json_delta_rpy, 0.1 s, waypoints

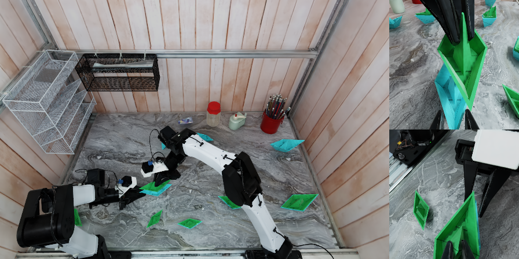R 251 123 123, -44 59 -68, 83 56 -5, 11. L 239 189 64, 26 -90 -35, -96 -27 -1, 19. Camera -141 -28 901, 65 0 -76, -1 -100 -1

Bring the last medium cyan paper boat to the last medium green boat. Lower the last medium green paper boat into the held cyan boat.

{"right": {"position": {"x": 9.6, "y": 6.3, "z": -3.1}, "rotation": {"roll": 1.4, "pitch": -2.1, "yaw": -0.9}, "grip": 0.09}, "left": {"position": {"x": 0.3, "y": 0.6, "z": 0.0}, "rotation": {"roll": -0.1, "pitch": -0.1, "yaw": -0.1}, "grip": 0.17}}
